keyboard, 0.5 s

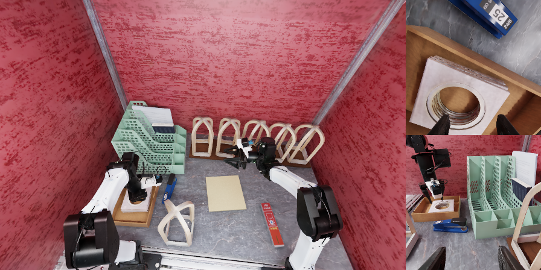R 132 636 480, -99 8 13, 13 0 99, 50. L -260 772 348, 8 99 7, 41 3 -91, 45. Camera 872, 2 72 69, 100 -3 0

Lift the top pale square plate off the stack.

R> d9 r3 w18 q1 j3 L> a23 f1 s11 e11 j2
